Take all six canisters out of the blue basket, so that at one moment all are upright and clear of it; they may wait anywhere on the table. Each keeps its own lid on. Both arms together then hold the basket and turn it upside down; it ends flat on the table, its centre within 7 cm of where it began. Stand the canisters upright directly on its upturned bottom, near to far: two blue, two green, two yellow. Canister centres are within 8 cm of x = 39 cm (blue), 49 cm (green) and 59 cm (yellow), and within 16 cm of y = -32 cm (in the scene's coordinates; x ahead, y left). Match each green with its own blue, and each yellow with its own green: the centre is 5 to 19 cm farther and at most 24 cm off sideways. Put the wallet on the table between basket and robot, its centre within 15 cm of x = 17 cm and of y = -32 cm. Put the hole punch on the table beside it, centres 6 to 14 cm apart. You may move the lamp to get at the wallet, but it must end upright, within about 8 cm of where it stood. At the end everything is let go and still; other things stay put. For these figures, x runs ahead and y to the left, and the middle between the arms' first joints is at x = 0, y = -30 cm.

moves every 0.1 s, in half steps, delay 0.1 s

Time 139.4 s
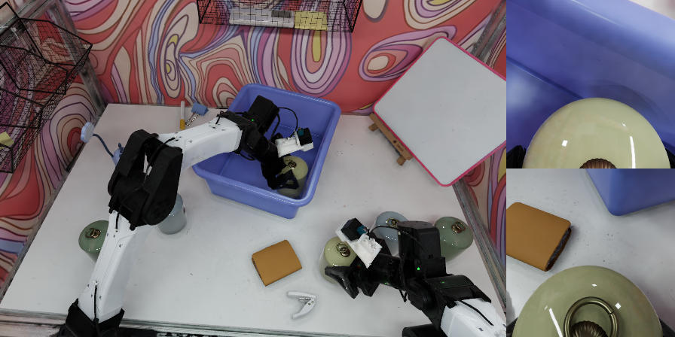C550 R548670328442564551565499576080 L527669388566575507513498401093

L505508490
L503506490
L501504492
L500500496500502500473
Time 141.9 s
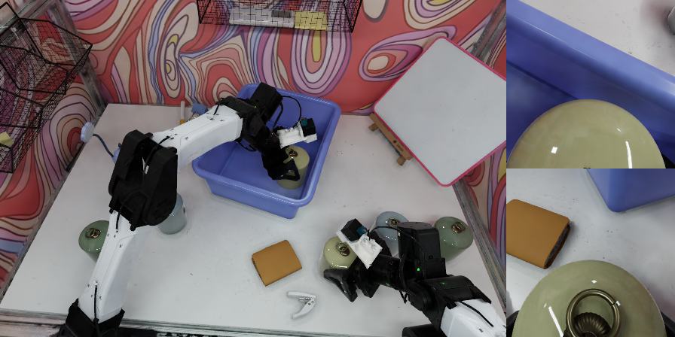C550 R548671327443565551566499575093 L527659387564577505512496401080

L504402500503500490490
L500416494499500490490
L500400494499500488490
L506414500501502486490
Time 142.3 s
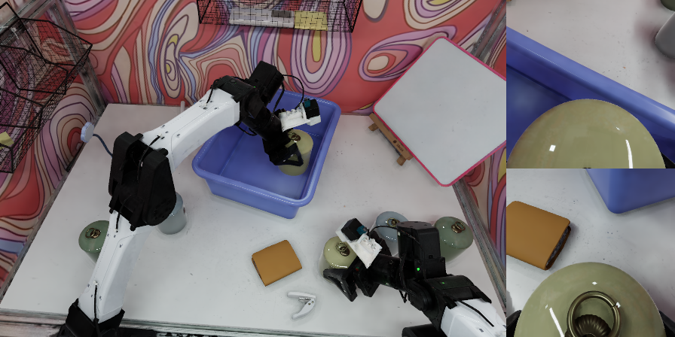C550 R548671327443564551566499575093 L528645387565575507512499401080

R502456500 L502402494500502474490
R502410500 L497400486495502464490
R502390498 L482412475496502466490
R501408486492498499500 L472400472502500466490
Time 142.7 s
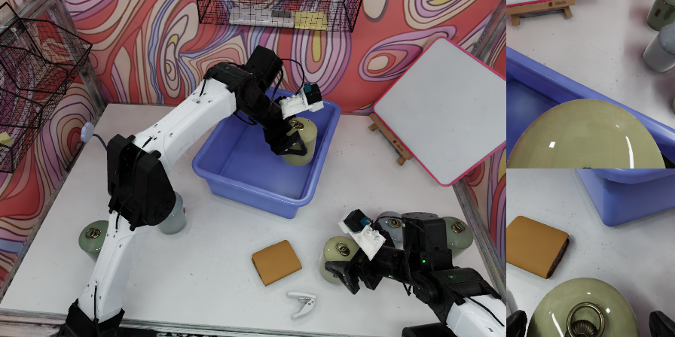C550 R548664329443563552566498575093 L529636386570571506511498401080

R502438474484498497500 L468390468510500467490
R502480472480498497500 L483396481514502469490
R495480486480502495500 L480416477514502473490
R488472501479504493500 L474440474511500479490
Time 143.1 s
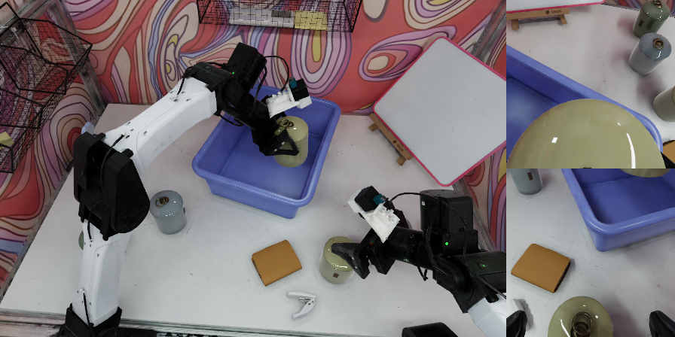C550 R548645330442561555566495575093 L523629380575566506512495401080

R487460511481506493500 L468456470507500483490
R482468533481514491460 L460454467509496485490
R477490544479520487460 L453450463511492483490
R468506558475522486460 L445456456511486485490
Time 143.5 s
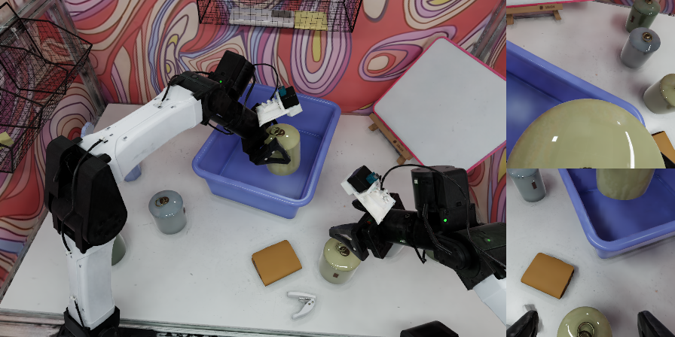C550 R543636333444565551566498575064 L517631373575566505513494401080

R469510568477526486460 L443460458511480487490
R471506574481528485460 L446470468511474491490
R471504574485528485475 L446480474512470493490
R469496574487526487492 L446488476510468495490
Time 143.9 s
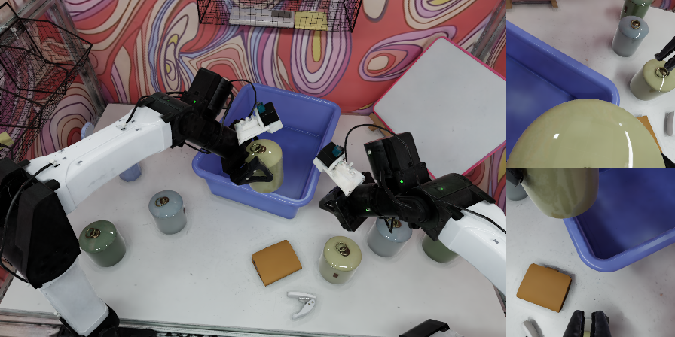C550 R535638344454576546572502569004 L506632362574567510520493402080

R469500574485526485500 L446492474510466495490
R471506570483526483500 L448492474510466497490
R471512566481524483500 L448492474510466497490
R474520560479524481500 L450492474510466497490
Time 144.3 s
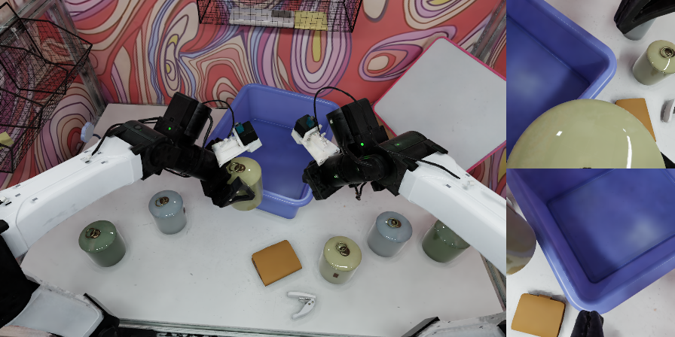C550 R527635357463581546579501562000 L495636353568570521535494406080

R474530558479524481500 L452496471510466497490
R483556543481520483500 L450498470508466497490
R492578529483516485500 L450500472508466497490
R505596510485512487500 L448502472508464497490
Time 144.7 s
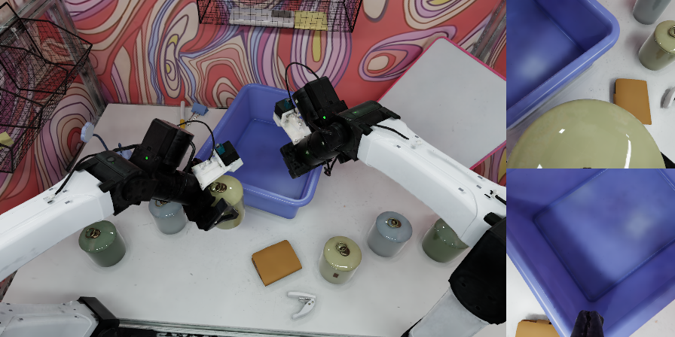C550 R520638368472586543584501554000 L486640344562573530547496412080

R508600505491508491500 L446506470506464500490
R508608501494504494500 L444512468504464502490
R506610502496502496500 L442514468502462502490
R518578501 L444528474502464502490
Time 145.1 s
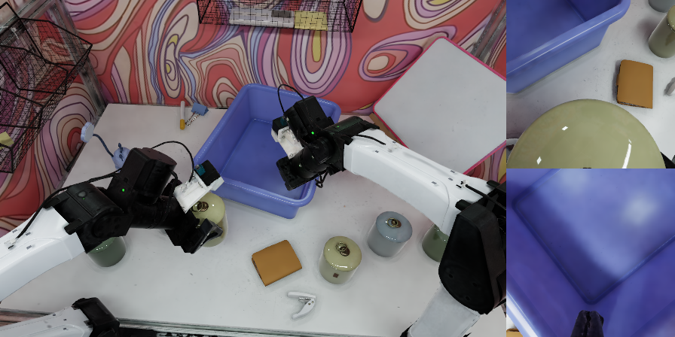C550 R521651368476589539586500551000 L477643336555574539559498419080

R532548498 L448538476502466502490
R542522493 L459554489502470502490
R551510488 L472562498502476500490
R553500482 L487564511504480498490
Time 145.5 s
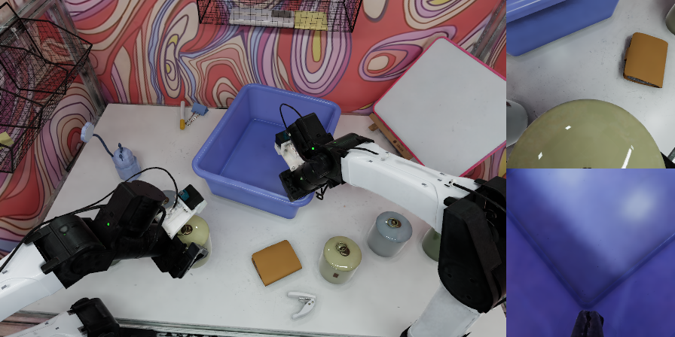C550 R524659367478589539587500550000 L469653328548577542567499426080

R553502478 L500560522510486493490
R556512474 L510548529513490489490
R558518470496496494500 L516540533517490485490
R560522468494496494500 L519524535519492485490
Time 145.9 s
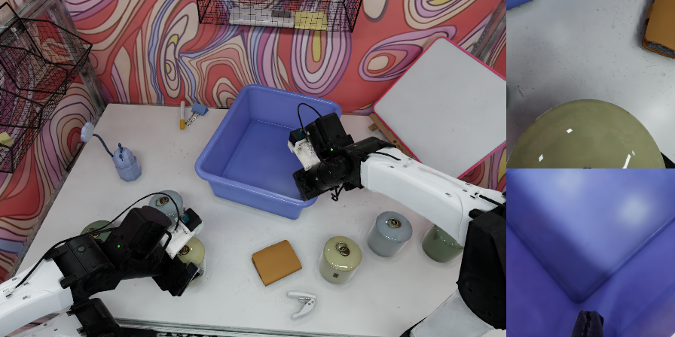C550 R531656367476587543587500549000 L466669326542581540570499429080

R560524464491496493500 L521512535519492485490
R546528469489496493500 L514500531513492489490
R530530472489496493500 L508496524510492493490
R520530472487494493500 L503496518506492496490
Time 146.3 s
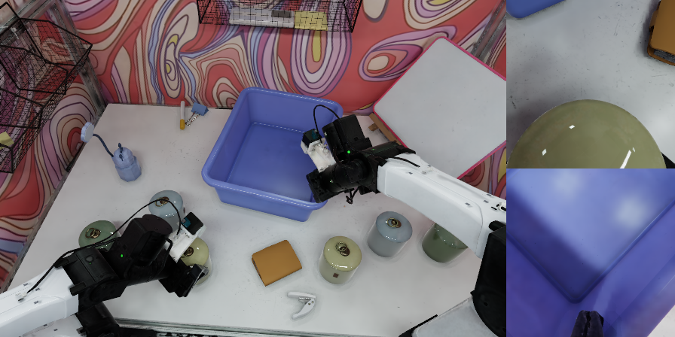C550 R537655365476586545587499549000 L468672328547576545571499429080

R518530473488496495500 L501496516506492496490
R504512478488496495500 L501496516506494498490
R495496482488498495500 L499496516506494498490
R493492484488498495500 L499496514506494498490
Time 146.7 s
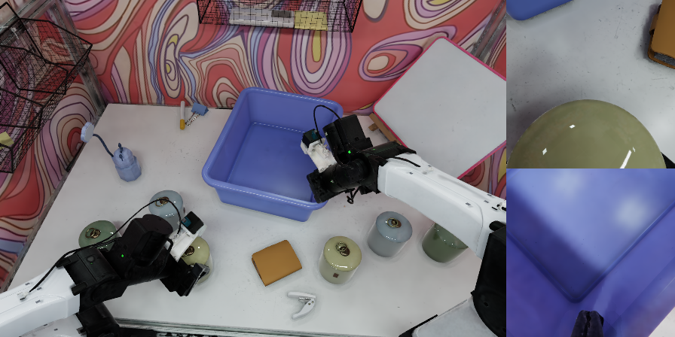C550 R537655365476587544587499550000 L468672329547575546571499430080

R495480490492500495500 L499496510504496498490
R497478492494500496500 L498496506
R500478494494500496500 L500498504
R502480496494500496500 L500498504
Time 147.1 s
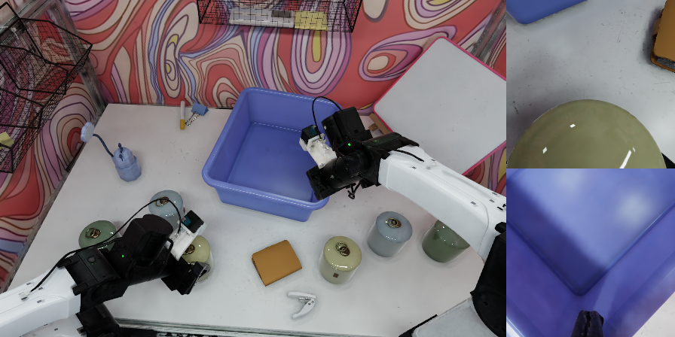C550 R536651364476588541586500551000 L468672329547574548572499430080

R502484496 L500498504
R502488496
R502490496
R500488496
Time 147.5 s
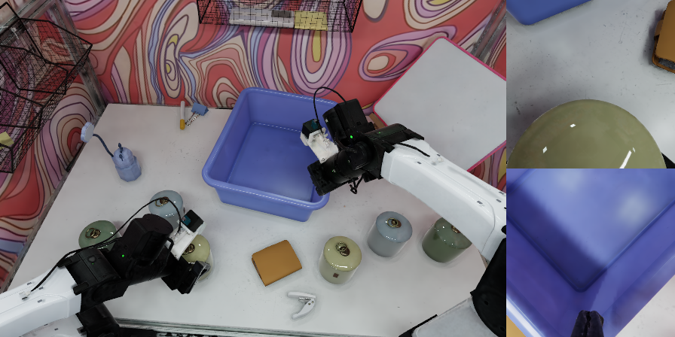C550 R536647364476588541586500551000 L468672330547574548572499431080

R500488498
R500496498
hold
R500504500
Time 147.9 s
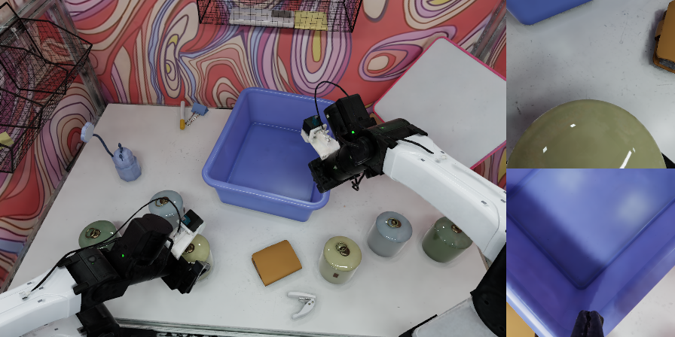C550 R536645363477589540586500551000 L468672330547574549573499431080

hold
hold
hold
hold
